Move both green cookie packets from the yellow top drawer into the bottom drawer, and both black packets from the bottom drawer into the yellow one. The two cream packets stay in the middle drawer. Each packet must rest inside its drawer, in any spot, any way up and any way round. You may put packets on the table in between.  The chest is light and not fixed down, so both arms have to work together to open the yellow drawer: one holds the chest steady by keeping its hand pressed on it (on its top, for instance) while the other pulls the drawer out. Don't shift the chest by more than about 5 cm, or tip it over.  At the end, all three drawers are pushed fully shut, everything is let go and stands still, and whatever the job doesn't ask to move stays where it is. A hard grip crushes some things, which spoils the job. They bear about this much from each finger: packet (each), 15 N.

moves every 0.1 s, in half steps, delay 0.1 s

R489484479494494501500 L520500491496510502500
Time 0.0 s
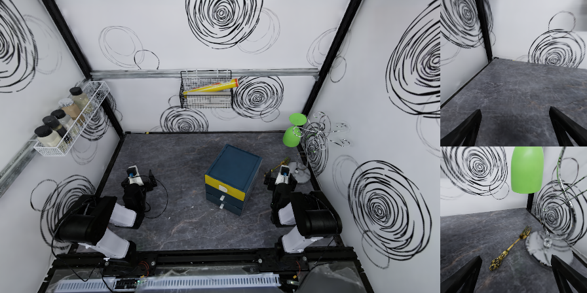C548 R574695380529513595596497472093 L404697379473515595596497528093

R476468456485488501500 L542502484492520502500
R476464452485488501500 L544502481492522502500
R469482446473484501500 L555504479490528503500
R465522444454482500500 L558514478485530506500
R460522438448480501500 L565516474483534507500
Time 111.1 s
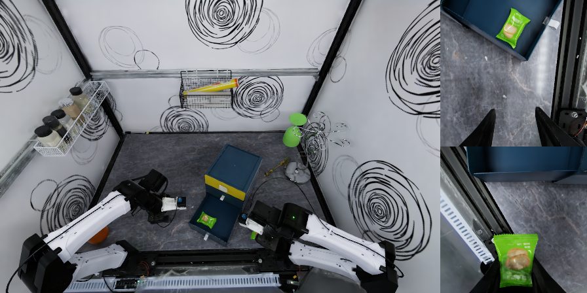C548 R539697306489599511550496587038 L447697329534594508511504401055

R409500524508512502500 L502520492499472485500
R397498537510506506500 L503520494500468484495
R397496549512504509500 L507516496502468483495
R399498557510502510500 L506518499502466483500
R424496545510502510500 L508514502502474487500
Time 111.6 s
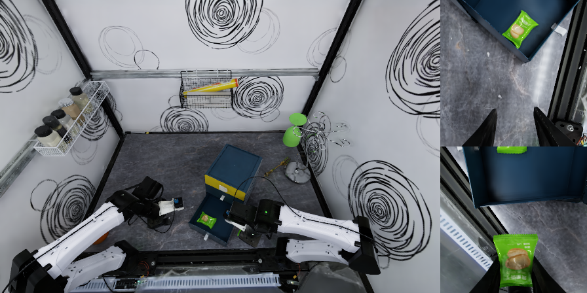C548 R524699310494599511550494586038 L447700326539591515529504404051

R424498545510498510500 L506514503503474489500
R421496547509494509500 L506516506505472488500
R415498553508492507500 L504518503505470488500
R429500545507494505500 L503516505504474491500
R439498538508494507500 L504514507506474490495
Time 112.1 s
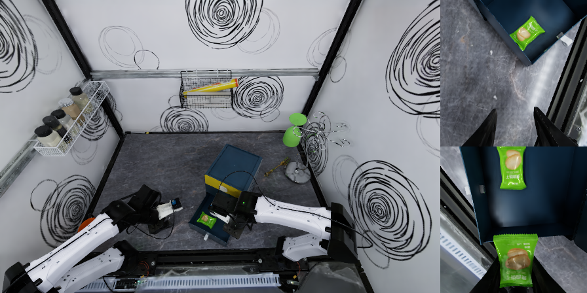C548 R510699318493599512549493587038 L447702324542588523543503410051

R447496533507494505500 L503514510506474490495
R449498532507496505500 L501516506506476490495
R457500530508496502500 L502512508504478491500
R464500526506498503500 L503512510505480493500
R473500521506498503500 L503510510504484495500
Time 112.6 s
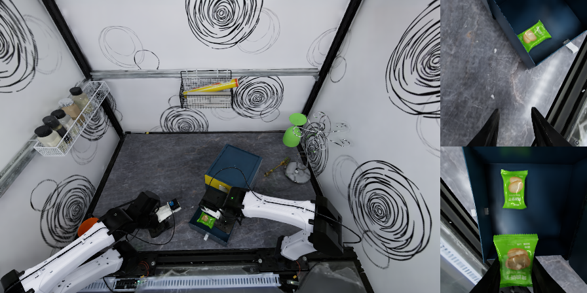C548 R503700321492599513546492588038 L447704324542586530554503416045

R480498518506498503500 L502512508505478493500
R485498515 L501516506508470489500
R487498514 L501518506508468489500
R489500513 L499518507507464487495
R489500513 L498514513509458486495
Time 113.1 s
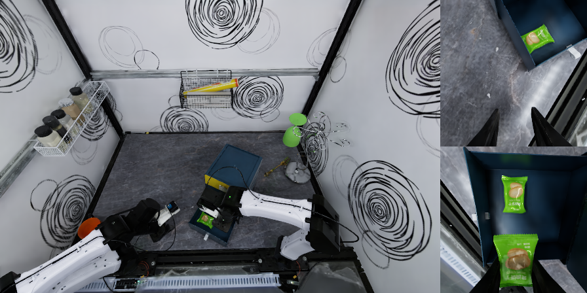C548 R502699322491599514546492589038 L447705322543582537564502423043

R490500510 L499512514508466489500
R493498508 L498508517507474492500
R496498505 L498502522506482494500
L501502518504488495500
L501502515505492497500
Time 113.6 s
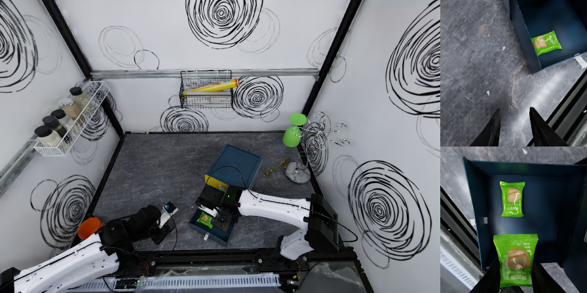C548 R500699324490598516546491588038 L447706322541580543573500431040

L502504512505496497500
L501504511
L501502506
L501498506
hold
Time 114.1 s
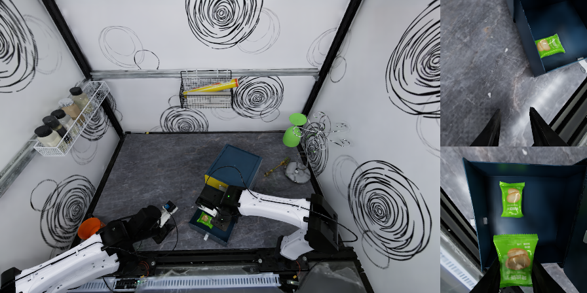C548 R500699324490598516546491588038 L448707323541579546574500433040

hold
hold
hold
hold
hold
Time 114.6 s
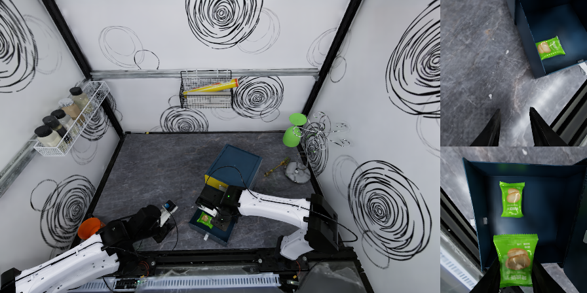C548 R500699324490598516546491588038 L448707324541578546574500433040

hold
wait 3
R500522500496502500500
R498542501494502501500
R499570503491502505500
R501592497488500504500
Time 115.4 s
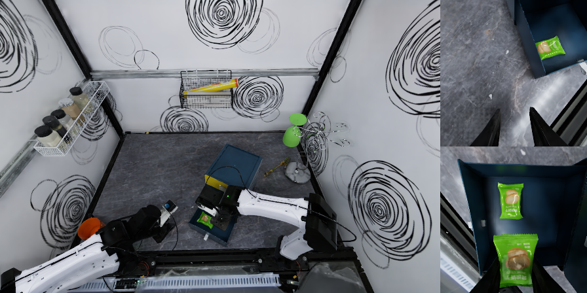C548 R501703325490598515547491588038 L448707324541578546574501433040

R497576495489498506500
R491564496493498508500
R491558496497498511500
R496560493498498508500
R501562493496498505500
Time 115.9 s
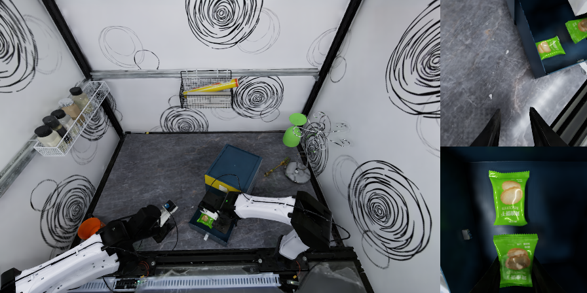C548 R502717325490599512548494588038 L448707324541578546574501433040

R497546495496498505500
R495534496498498505500
R496520493498498505518
R500514491497498504518
R503512489496498502511
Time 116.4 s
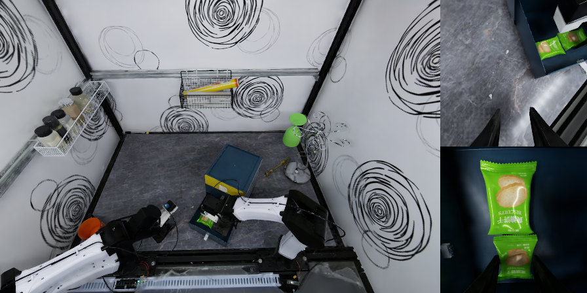C548 R501721326488598513548495588055 L447707324541579546574501433040

R505512488
R507512487
R509514486
R508484489
R501452493
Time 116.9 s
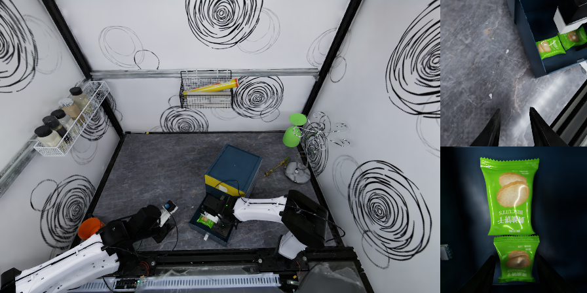C548 R502722324489599511547496588056 L447707323541579546574501433040

R498410496
R491376500
R496370500
R508382493
R518428488495500491500
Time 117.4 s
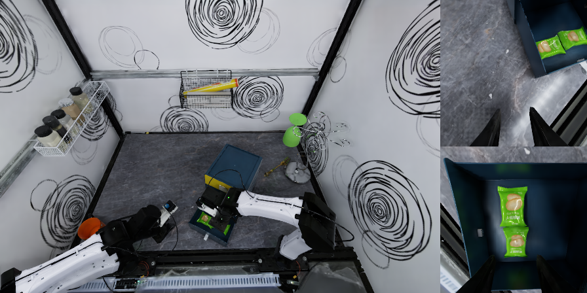C548 R498702326484598513547496588056 L447707323541579546574501433040

R524464485495500491500
R523486488495500491500
R514488492
R507486496
R501486497
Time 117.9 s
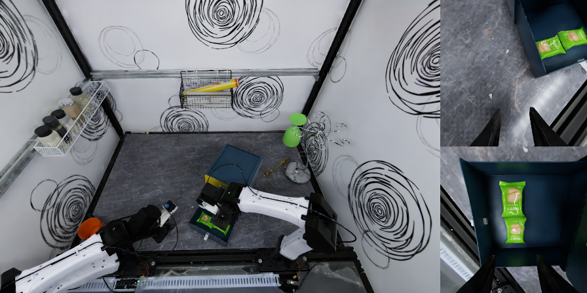C548 R501700324489599510547496588056 L447707323541579546574501433040

R498486501
R496488502
R496492502
R497496499
hold
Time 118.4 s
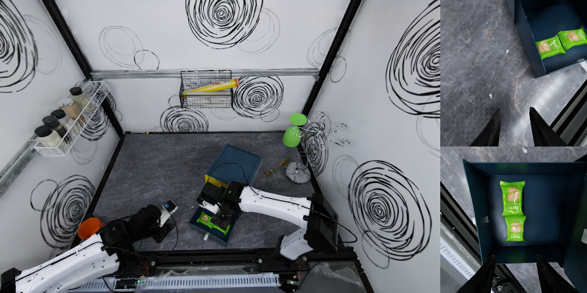C548 R501698324488599511547496588056 L447707323541579546574501433040

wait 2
R527498490
R555498479
R563500477
R578508472 L519496492497502504500
R583514473496500493500 L537492484496506505500
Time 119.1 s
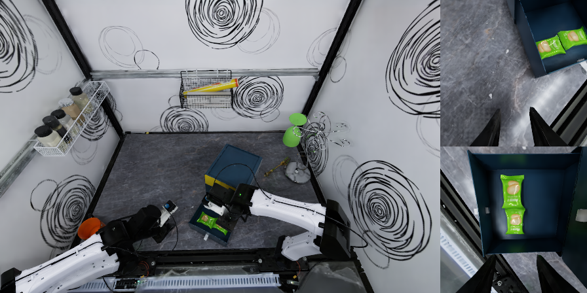C548 R507695322484598512547496588056 L447707323540579545574501433040

R596518467496500493500 L555484479494510506500
R578516472496498493500 L548472492
R576514473496498493500 L560462497501502497500
R581516472495498491500 L572460491500504500500
R595518469494500489500 L591456483498510501500
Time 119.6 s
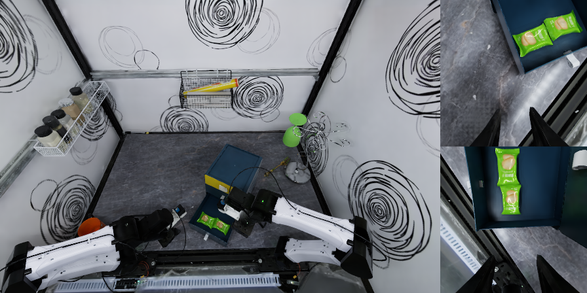C548 R524695317483598513548496587056 L458707317537587534565502424040

R578516472494498489500 L576464489
R578516485494500489500 L569474488502496495500
R585516497493502490500 L570478483503490494500
R598518504493504490500 L582482476504488495500
R573516497493496492500 L568482486505488493500
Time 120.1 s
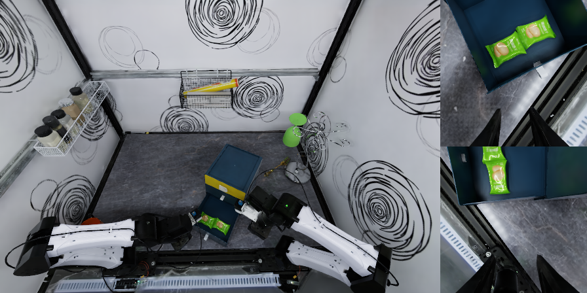C548 R538693317484597516556495583056 L470707311533590530563503422040

R561514508492492493507 L549488494509476486500
R554514525489492497507 L533498498514468483500
R563510545490502499500 L529506495516464484500
R541508534493494499500 L522506499513468486500
R532500542496488502505 L518510504513466486500
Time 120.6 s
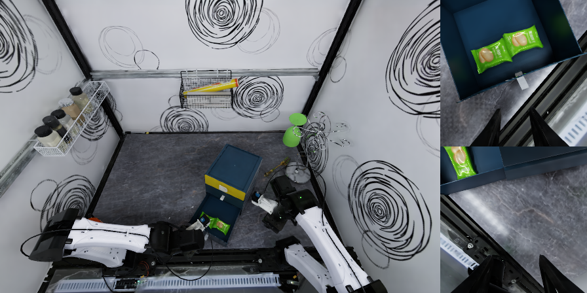C548 R552694323488598514564497577062 L477709307532587537571503430040

R531496554500492504505 L517512502515464485500
R544494569501502506500 L518520495516462487500
R533498557 L512514498514468488500
R533498557503500505500 L519512515517468486500
R536498562503502505500 L530508529520468482500
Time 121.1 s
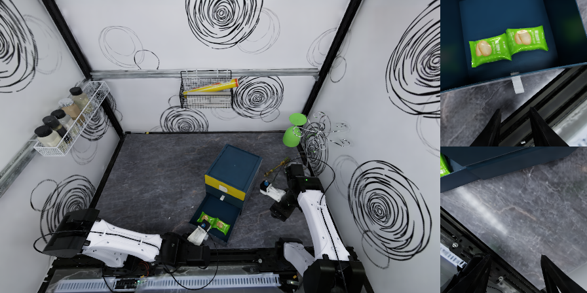C548 R560694333487598512566500575067 L479714306528584546583504444040

R531496554503504505500 L529506528519474485500
R517500536 L534498538518484483500
R500504513502496504500 L541486551521490480500
R496504502 L550482571529496478500
R496504500 L549486587539498479500
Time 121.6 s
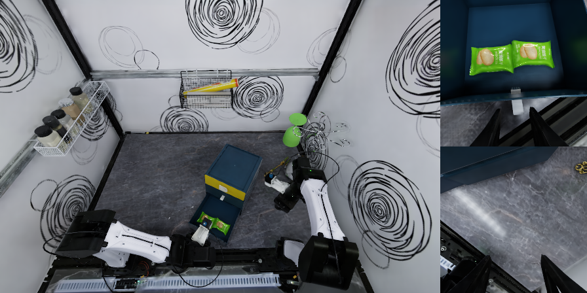C548 R565693340487598514568499573067 L485717314530577557588500453040

R496504500 L535488565534500486500
R496504500 L541482567539500484500
R496504500 L547474575541500480500
R497504499 L537476564536500483500
R499504498 L541472571538498482500
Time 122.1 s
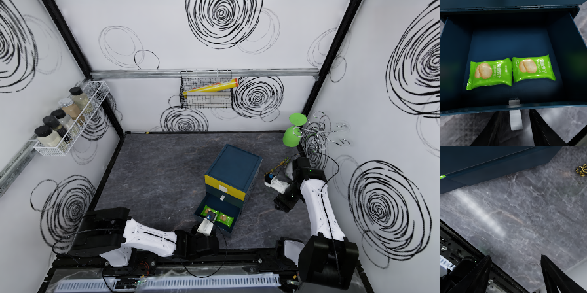C548 R564693340486598514567499574067 L490719324535566567588502452040

R500504500 L548468576542500477500
L540472562535498481500
L541470567537498480500
L547462570541500475500
L537466560534498479500
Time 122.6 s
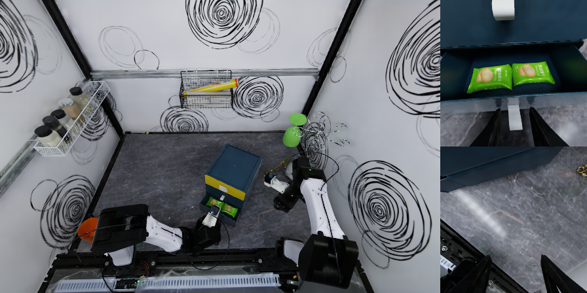C548 R564693340485598514567500574067 L497718336541550577587503451040

L532466555529498482500
L535460552526498481500
L535466552521498484500
L535470547516498487500
L535468540509500488500
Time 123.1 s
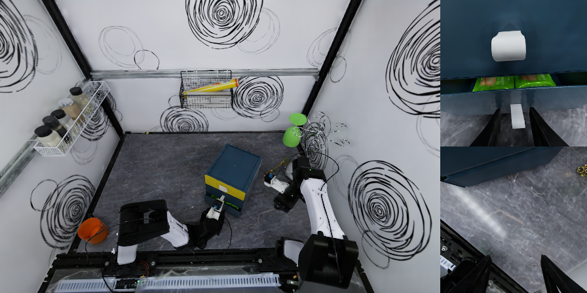C548 R564693340485598514567500574067 L501718346542539582588504453040

L535472536508502489500
L528480523505502493500
L521486514504502495500
L507480492505502493500
L495476471505502493500
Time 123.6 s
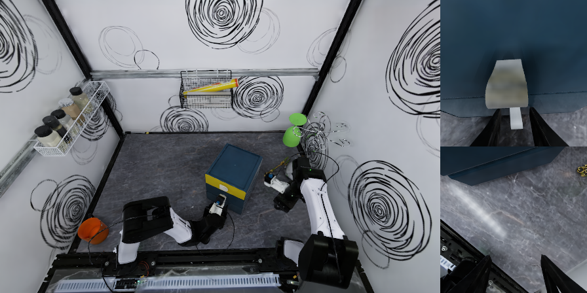C548 R564693340485598514567500574067 L503717349543537583588504453040

L479468448505504493500
L464458433503506494500
L467448438503504489500
L458438457503512489509
L451440472502520495509
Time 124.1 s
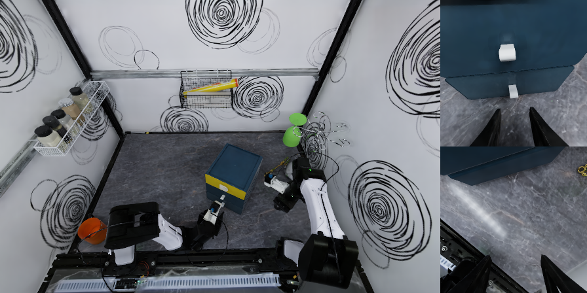C548 R564693340485598513567500574067 L497711338549536580585503447043

L457452480501522497505
L471454484502526499507
L478466485501528502507
L477476483500528504505
L482476484500524504500
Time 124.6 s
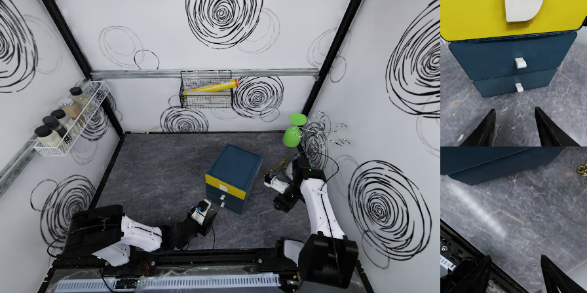C548 R564693340485598513567500574067 L489702336559534573578500437055

L492484486500520504500
L492490486500518504500
L489496488500516504500
L487492489500514504500
L490486490501514502500
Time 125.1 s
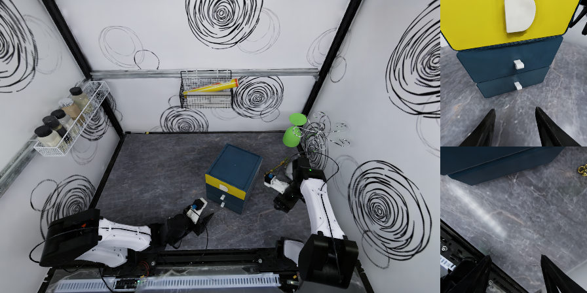C548 R564693340485598513567500574067 L486700335565535567571500430056

L490484490501514502500
L490490490501512502500
L493496492500510504500
L498500492500508504500
L499500494
